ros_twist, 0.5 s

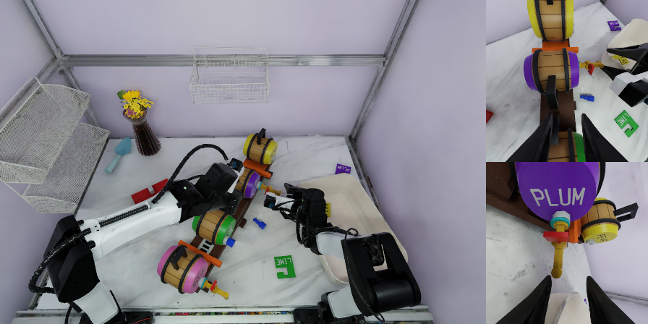R 378 -209 107, 87 31 -39, 48 -28 83, 46. L 321 -30 181, 55 -36 -75, -52 -85 3, 41. Camera -126 -55 884, 64 -1 -77, -2 -100 0

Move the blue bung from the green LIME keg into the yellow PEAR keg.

right_twist: {linear: {x: -0.069, y: 0.054, z: 0.079}, angular: {x: 0.21, y: 0.27, z: 0.03}}
right_gripper: {position: 0.046}
left_twist: {linear: {x: -0.013, y: 0.004, z: -0.013}, angular: {x: 0.20, y: 0.38, z: -0.03}}
left_gripper: {position: 0.040}
